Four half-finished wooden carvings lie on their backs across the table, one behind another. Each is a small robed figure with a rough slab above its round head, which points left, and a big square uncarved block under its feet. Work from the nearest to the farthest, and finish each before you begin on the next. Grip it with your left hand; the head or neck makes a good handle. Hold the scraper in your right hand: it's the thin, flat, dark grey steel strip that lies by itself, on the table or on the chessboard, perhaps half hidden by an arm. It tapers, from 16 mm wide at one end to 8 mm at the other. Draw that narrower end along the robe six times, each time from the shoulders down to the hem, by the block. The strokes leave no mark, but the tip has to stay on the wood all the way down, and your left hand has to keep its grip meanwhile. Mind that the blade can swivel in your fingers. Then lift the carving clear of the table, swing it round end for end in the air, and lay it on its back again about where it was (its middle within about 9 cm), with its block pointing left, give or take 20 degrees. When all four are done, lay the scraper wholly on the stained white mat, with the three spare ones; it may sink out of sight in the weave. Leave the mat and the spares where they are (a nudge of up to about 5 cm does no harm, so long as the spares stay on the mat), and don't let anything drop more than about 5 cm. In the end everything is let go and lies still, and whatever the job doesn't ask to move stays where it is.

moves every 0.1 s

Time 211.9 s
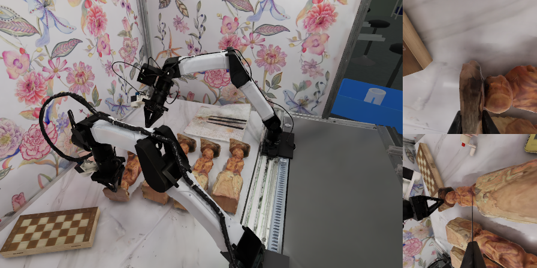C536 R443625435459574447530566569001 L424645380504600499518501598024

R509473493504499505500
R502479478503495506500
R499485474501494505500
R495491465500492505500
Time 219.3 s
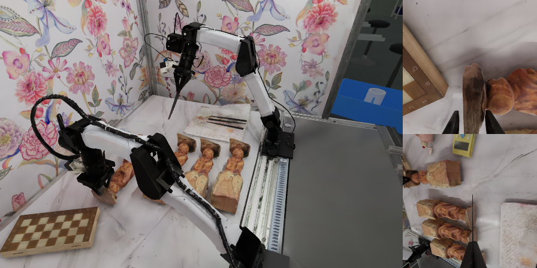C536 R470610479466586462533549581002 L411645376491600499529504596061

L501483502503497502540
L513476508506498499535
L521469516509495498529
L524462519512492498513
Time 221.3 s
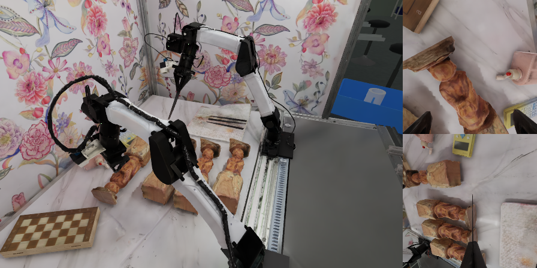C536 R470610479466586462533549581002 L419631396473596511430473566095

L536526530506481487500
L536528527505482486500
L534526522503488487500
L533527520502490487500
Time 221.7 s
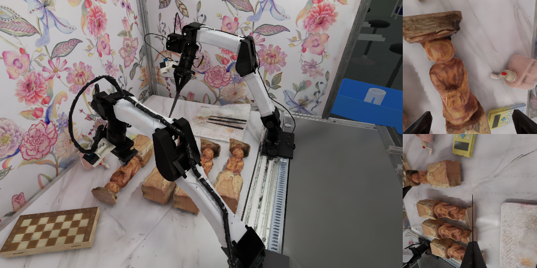C536 R470610479466586462533549581002 L422632402470595511417468546095

L532525518502493487500
L532525518502494487500
L533525517501496487500
L533525517500497487500
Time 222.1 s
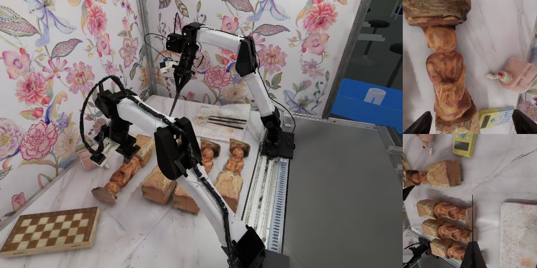C536 R470610479466586462533549581002 L422632405468594512412466532095

L534526517500497487500
L533525516500499487500
L532523513499502487500
L531523510498505487500
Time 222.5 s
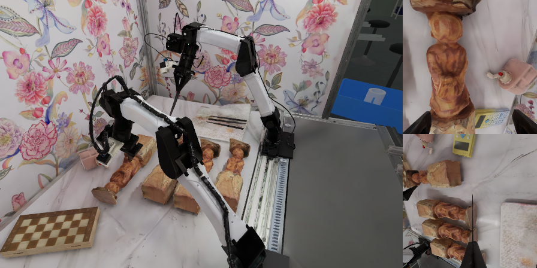C536 R470610479466586462533549581002 L424633407467594512409465523095

L530523509497507487500
L530523509497508487500
L530523509497509487500
L529520508497508488500
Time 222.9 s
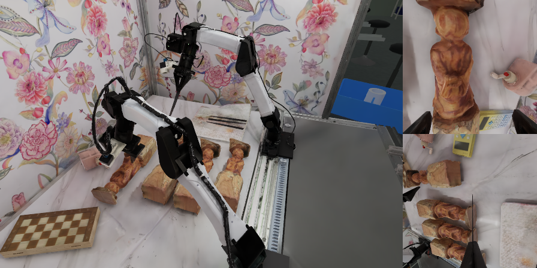C536 R470610479466586462533549581002 L426636408470595510408468524095

L524514505499507490500
L516508502500505492500
L509505499500503495500
L503497500
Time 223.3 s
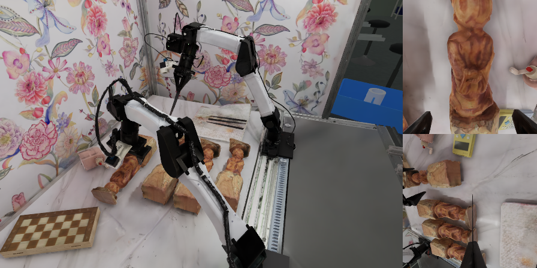C536 R470610479466586462533549581002 L431639409478597510408476530095

L500497500
L499496500
L498496500
L498497499
L498497500
L499497500
L499497499
L499497499
L499497499
L497505501
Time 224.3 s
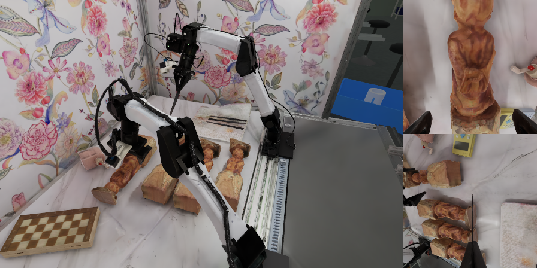C536 R470610479466586462533549581002 L431640409479597511408477530095

L494513502499499500500
L491522504
L489528505
L490530504
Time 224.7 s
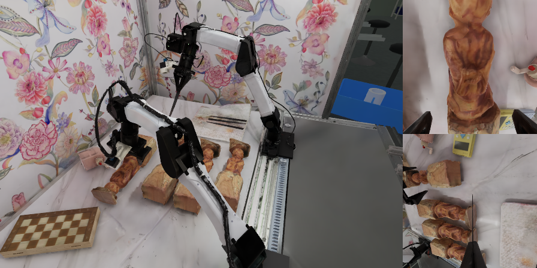C536 R470610479466586462533549581002 L430642411478597512408476530095

L491534502497500499500
L491533501497499498500
L491532500497499498500
L491527500
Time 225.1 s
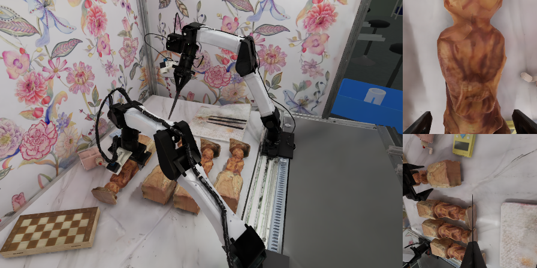C536 R470610479466586462533549581002 L429649411480598510407478531095

L492518499
L492515500
L492517500
L493521499
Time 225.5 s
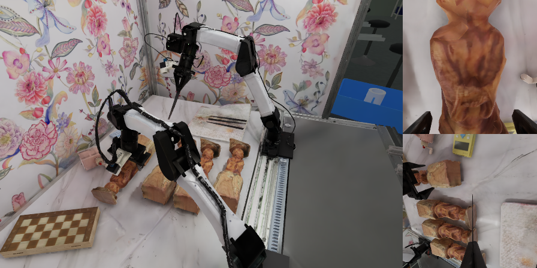C536 R470610479466586462533549581002 L428650412479597511408477530095

L493524498
L494525497497500499500
L495524496497500498500
L496521496497500498500
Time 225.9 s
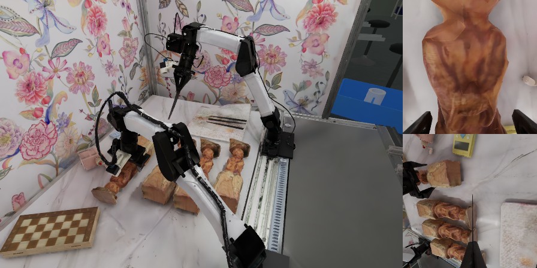C536 R470610479466586462533549581002 L428652412479597510408477530095

L496517496497500499500
L496514497
L496513497
L496511497
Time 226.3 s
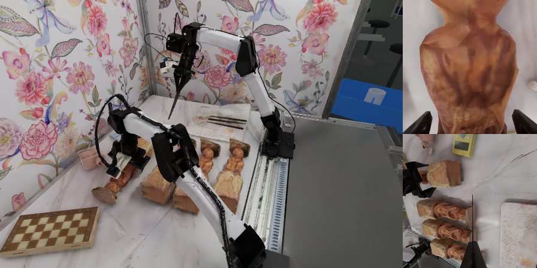C536 R470610479466586462533549581002 L427655412480598509407479531095

L496506498
L497500500
L498497501
L500498501
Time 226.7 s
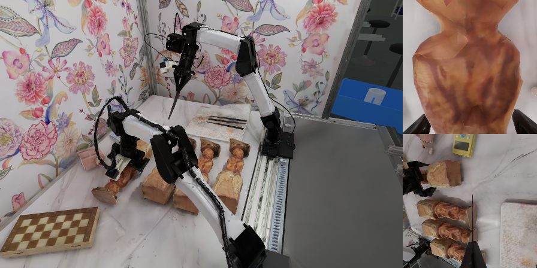C536 R470610479466586462533549581002 L426657411480598508407479531095

hold
hold
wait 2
L501499500500500499460
L501499500500500499460
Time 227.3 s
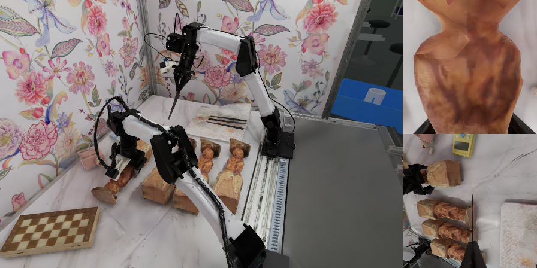C536 R470610479466586462533549581002 L427657411480598508407479531075

L501499501500500500460
L500499501501499500460
L500499501501499500460
L500499501501499500460
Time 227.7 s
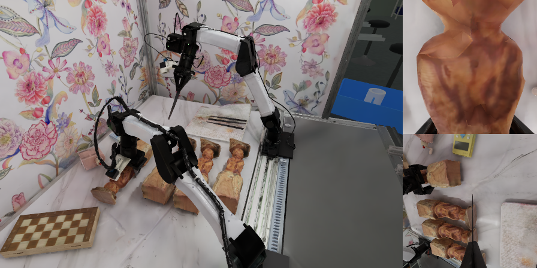C536 R470610479466586462533549581002 L427657411480598508407479531074

L500491501502500501490
L500483501502500502490
L500466501505500504490
L500449502507500506490
L499428502509500509490
L498429503510500509490
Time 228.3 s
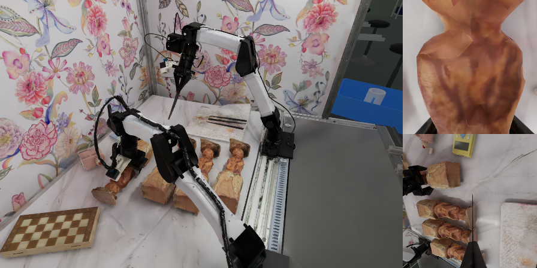C536 R470610479466586462533549581002 L428656410482598506407481531074

L496409505513500513490
L492412509514500514490
L491419510514500514490
L490429511514500513490
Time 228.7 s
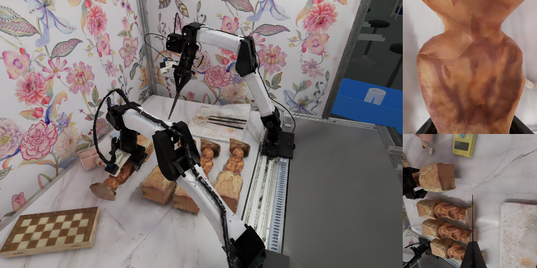C536 R470610479466586462533549581002 L429649409480598507407479531074

L490424511515500514490
L491427511514500514490
L491429510514500514490
L491418510516500515490
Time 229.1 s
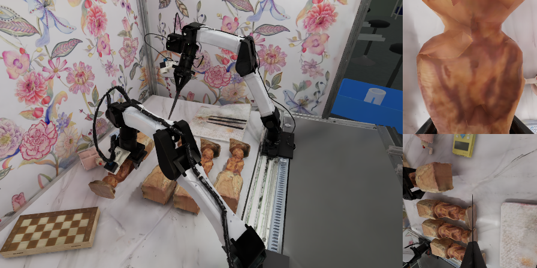C536 R470610479466586462533549581002 L429646409479597509408477531074

L491422510515500515490
L490427511514500514490
L491434511514500513490
L491437511513500513490
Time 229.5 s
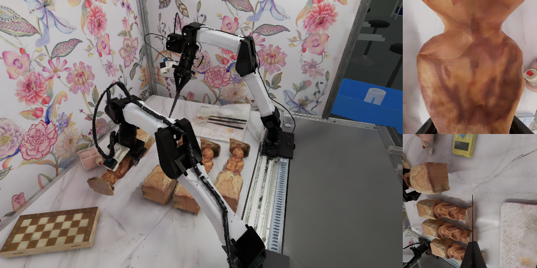C536 R470610479466586462533549581002 L429642409477597510408475530074

L490440511513500513490
L490440511513500513490
L491441511513500512490
L491447510512500511490
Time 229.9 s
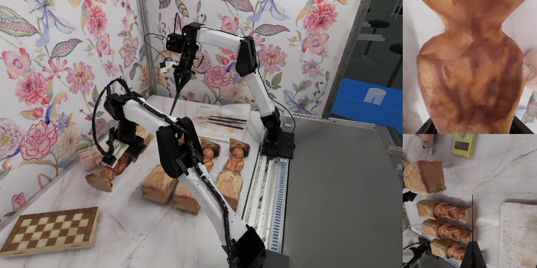C536 R470610479466586462533549581002 L428636410473595514409470529074

L493457508509500509490
L495472506506500506490
L497488504503500503490
L499502501
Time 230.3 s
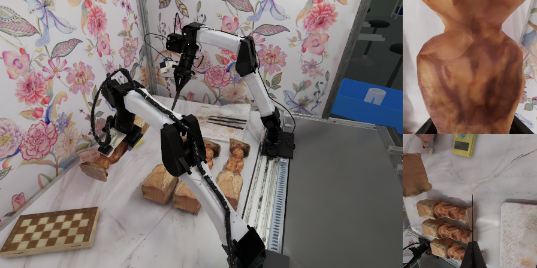C536 R470610479466586462533549581002 L426625411466592522412461527074

L500509500
L501509500
L501508500
L500507500
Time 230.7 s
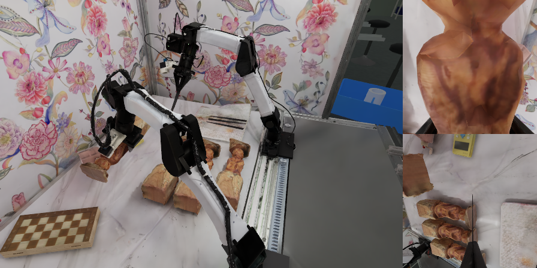C536 R470610479466586462533549581002 L427627411467592521412462527074

L500504500
L500503500
L500503500
L500503500
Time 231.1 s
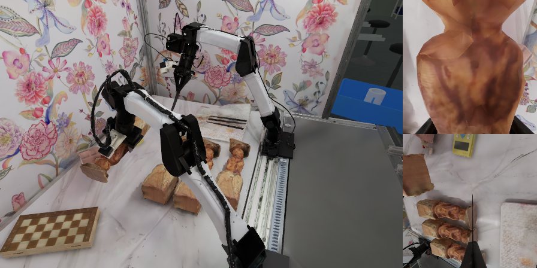C536 R470610479466586462533549581002 L427627411467592521411462527074

hold
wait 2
L504503497498504500490
L508505494496508501490
L513504489493515502490
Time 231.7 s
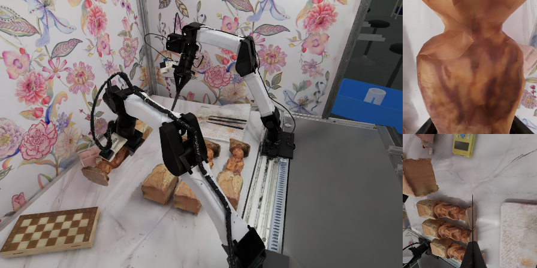C536 R470610479466586462533549581002 L428632410470594518412465531074

L516495486493520504490
L514483487494524506490
L514476489494526507490
L513475490494527507490
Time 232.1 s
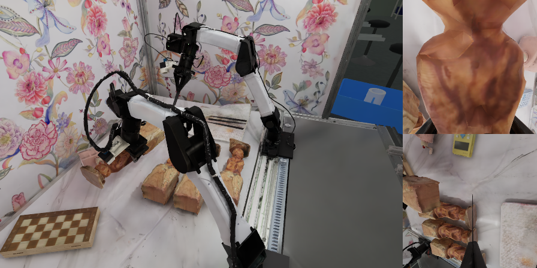C536 R470610479466586462533549581002 L433630404470594517423466555074

L515479489492528505490
L517485487490528504490
L518488487489528502490
L519491485488529501490
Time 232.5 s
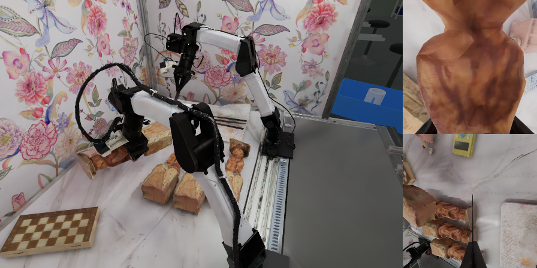C536 R470610479466586462533549581002 L435625401470594518439467572074

L519492486488529501490
L520493485487529500490
L521494485487529499490
L521494486487529499490
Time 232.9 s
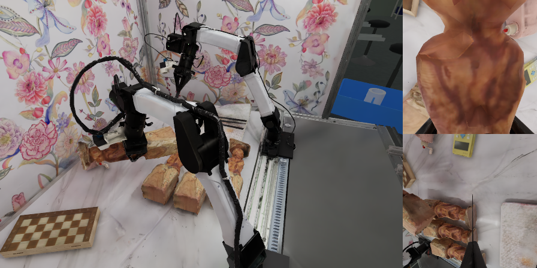C536 R470610479466586462533549581002 L438622399471594516462473588074

L521495486487529498490
L521496487487530498490
L521497487487530498490
L521497488487530497490
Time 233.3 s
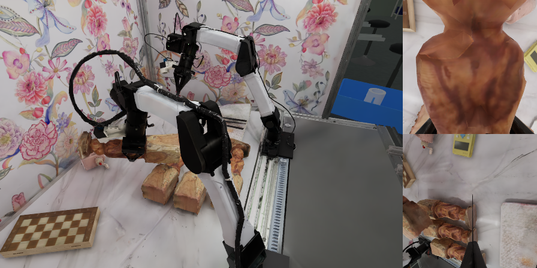C536 R470610479466586462533549581002 L440620397472595515487481597074

L520498488487530497490
L520499490487530496490
L519498491487531497490
L517497492487531497490
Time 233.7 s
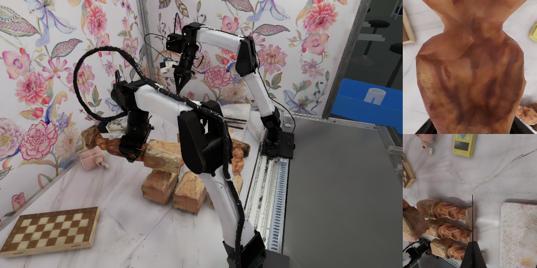C536 R470610479466586462533549581002 L442620395475596512514491599074

L515496493488531497490
L514496495489531497490
L513500495488531497490
L512504495487531496490
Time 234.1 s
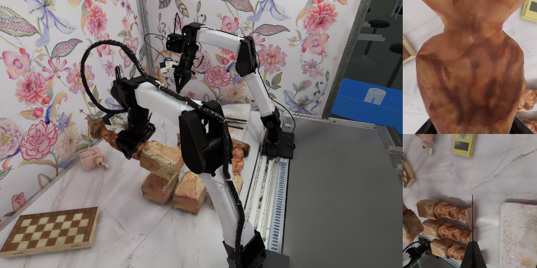C536 R470610479466586462533549581002 L442617396476596512541499591074

L512507496486531495490
L510511497486531495490
L509517499485531494490
L508525499484531493490
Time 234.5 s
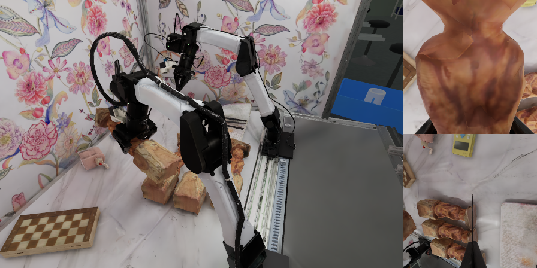C536 R470610479466586462533549581002 L442614397475596513564507577074

L508528500484531492490
L507527500484531492490
L506524500484531492490
L505523501485531493490
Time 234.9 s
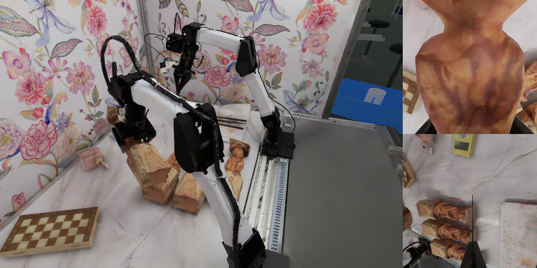C536 R470610479466586462533549581002 L440617400477597511582513556074

L505524500485531492490
L506525500485531493490
L505525500485531493490
L505523500486531495490
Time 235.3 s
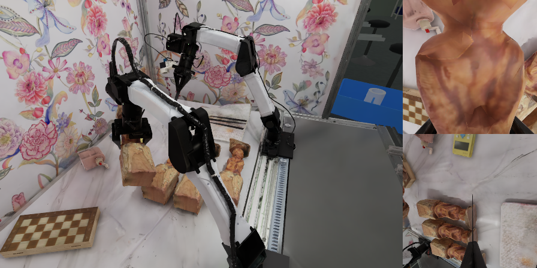C536 R470610479466586462533549581002 L437618404478597511593518531074

L504521501487531497490
L503519501489530499490
L501517503490530500490
L497518507492530502490
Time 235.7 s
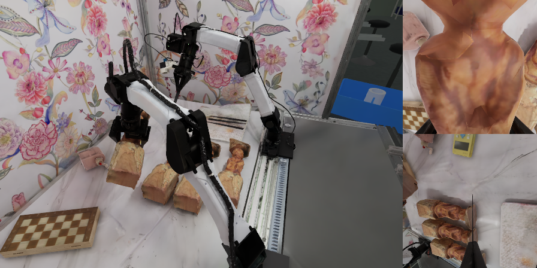C536 R470610479466586461533549581002 L436618406476596513597524504074

L494518511493530504490
L493527511492527502490
L494537509491523500490
L497553506488517495490
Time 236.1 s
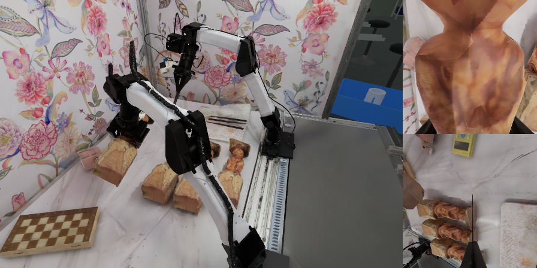C536 R470610479466586462533549581002 L434620410473595517594530482074

L500564503487513491490
L502560500488509490490
L505561497488506489490
L506556495489504490490
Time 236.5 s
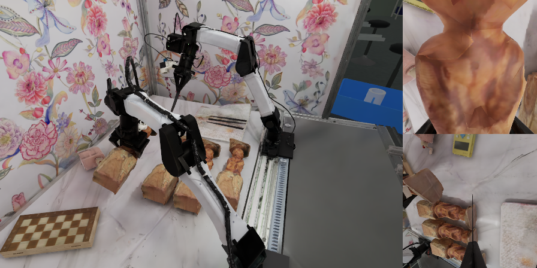C536 R470610479466586461533549581002 L432633412478597513593524473074

L507553494489503490490
L508553492489502490490
L509552491489502490490
L510546490489502490490
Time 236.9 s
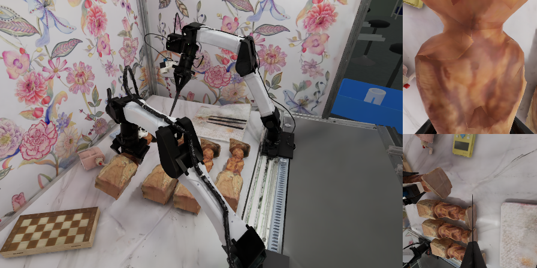C536 R470610479466586461533549581002 L431642412481598510594521472074

L511541490490502490490
L511537490490502491490
L511530490491502492490
L510526490492502492490
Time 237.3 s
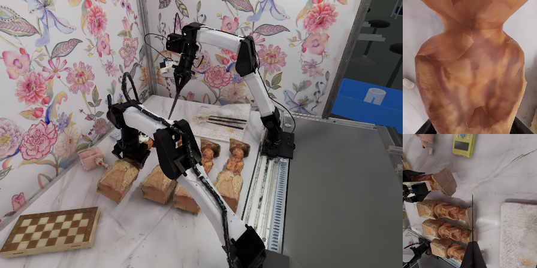C536 R470610479466586461533549581002 L431647413484598507594518471074

L511526490492502492490
L511529490491502492490
L512530490491502492490
L511528489491502492490
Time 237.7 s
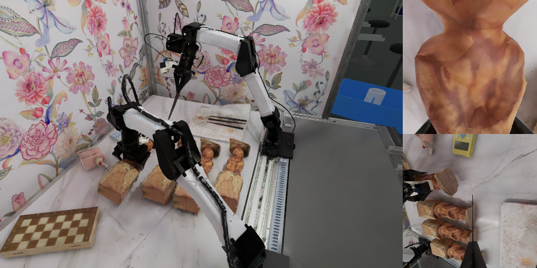C536 R470610479466586461533549581002 L431649413484599507594517471074

L512524489492502492490
L512521489492502493490
L512520488492502493490
L512520488492502493490
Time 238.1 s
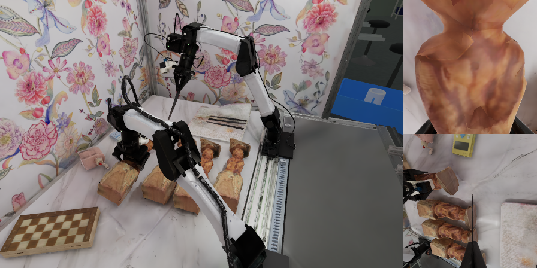C536 R470610479466586461533549581002 L431650413484598507594517471074

L513520487491502492490
L513520487491501492490
L512516488492501493490
L510508490495500495490
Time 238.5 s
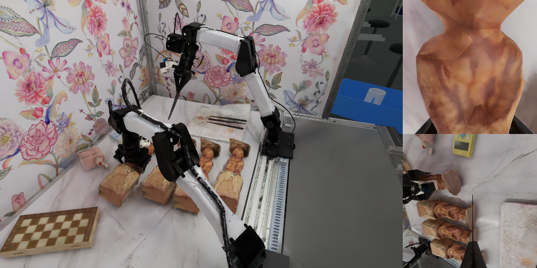C536 R470610479466586461533549581002 L432653412487599503594514469074

L509507491496500495490
L507506493497499496490
L504505496498499498490
L502504498
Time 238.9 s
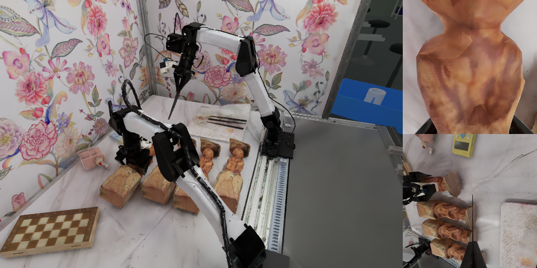C536 R470610479466586461533549581002 L433654411489599501594510468074

L501503499
L501503499
L501503499
L501503499
L501503499
L501502499
L501502499
L502503499
